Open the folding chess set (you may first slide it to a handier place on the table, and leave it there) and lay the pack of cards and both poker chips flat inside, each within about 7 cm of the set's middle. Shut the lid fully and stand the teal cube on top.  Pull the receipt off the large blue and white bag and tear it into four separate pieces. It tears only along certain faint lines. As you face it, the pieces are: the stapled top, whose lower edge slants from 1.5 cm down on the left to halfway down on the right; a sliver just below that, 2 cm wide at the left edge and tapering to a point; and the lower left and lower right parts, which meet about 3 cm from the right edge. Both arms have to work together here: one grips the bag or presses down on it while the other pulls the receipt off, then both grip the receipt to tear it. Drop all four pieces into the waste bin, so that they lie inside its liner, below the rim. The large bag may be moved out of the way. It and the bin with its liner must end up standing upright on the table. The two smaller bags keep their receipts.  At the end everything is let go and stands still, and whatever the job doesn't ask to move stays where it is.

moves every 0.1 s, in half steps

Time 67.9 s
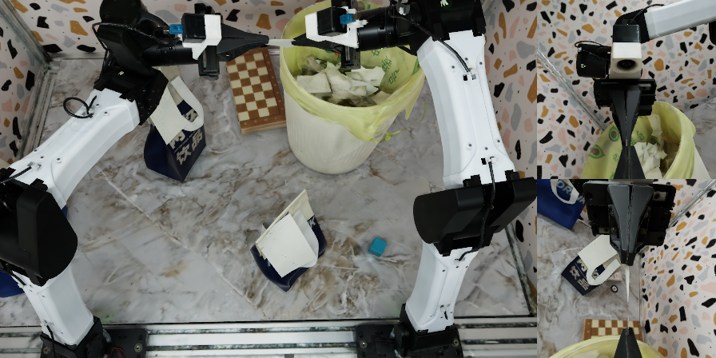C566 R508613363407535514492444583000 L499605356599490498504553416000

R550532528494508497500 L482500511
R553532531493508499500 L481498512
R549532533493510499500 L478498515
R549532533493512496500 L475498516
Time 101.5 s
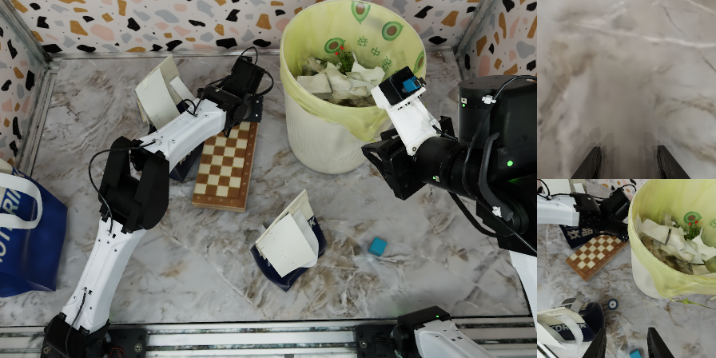C566 R536618320456566561581500559034 L484704395506580560599501488045

L515502414487512502500
L516504404483512501500
L513506402479512503500
L506508398479510503500
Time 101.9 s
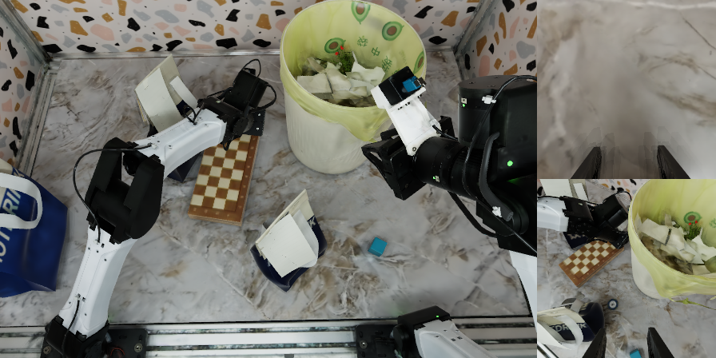C566 R536618320456566561581500559034 L485703385507582557599502484045

L497510395476508503500
L490512392475506504500
L484514392475504504500
L480514391472502504500
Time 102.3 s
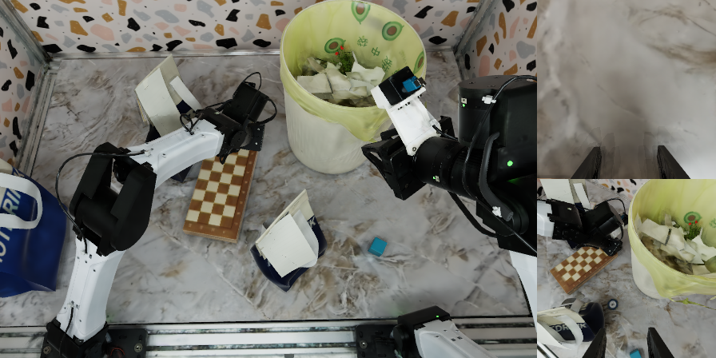C566 R536618320456566561581500559034 L484702373508585551598502482045

L473514390472500504500
L468512391472498504500
L463514389472494504500
L460516389473492503500
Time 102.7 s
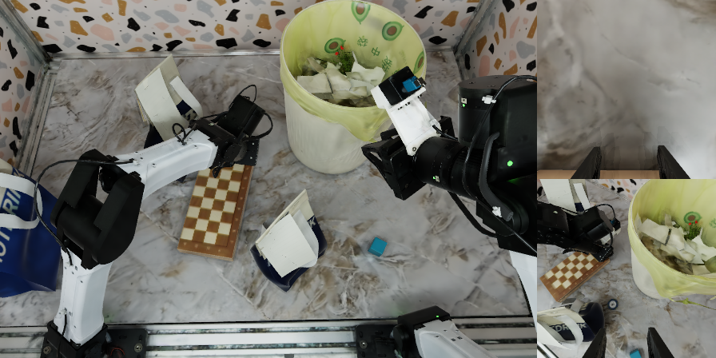C566 R536618320456566561581500559034 L481702362506589546599501484045

L456516391476490503500
L453516391479488503500
L453514399483488504500
L455514409485488502500
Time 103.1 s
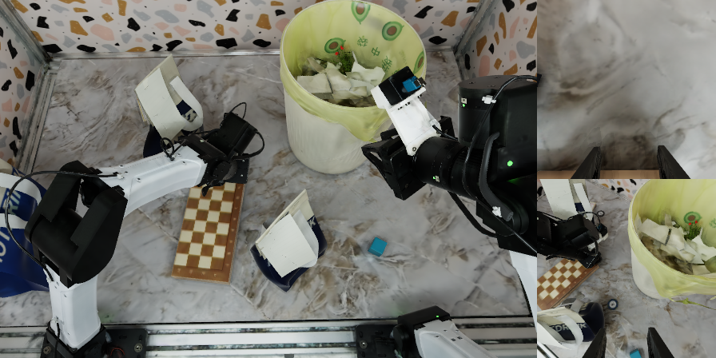C566 R536618320456566561581500559034 L476703350504591541599500490045

L463512424487490502500
L465510434489490501500
L475508450490492502500
L481506459490496502500
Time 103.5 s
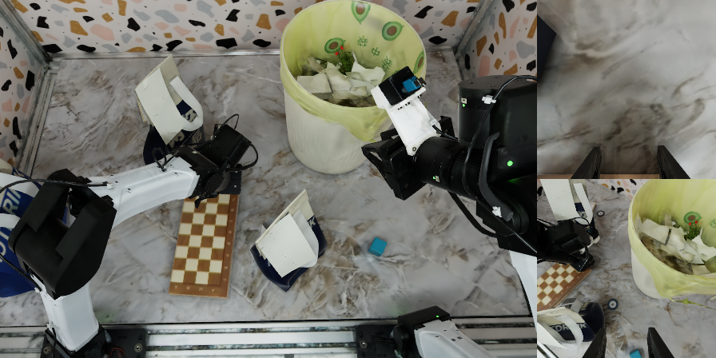C566 R536618320456566561581500559034 L472703344502592540600500494045

L486484471492498503500
L487462475492500503500
L490440481492500503500
L494420489
